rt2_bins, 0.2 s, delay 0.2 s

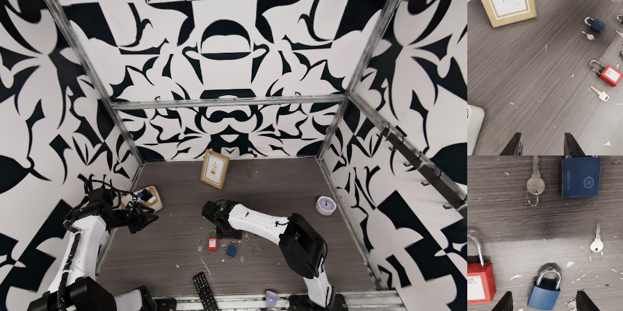R 249 1 75, 16 -6 -99, -5 -100 5, 53. L 282 306 201, 44 -55 -71, -77 -64 2, 37. Camera -62 -17 877, 70 0 -72, -2 -100 -2

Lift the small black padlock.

0 133 106 129 128 134 128 112 128 128 128 128 128 128 153
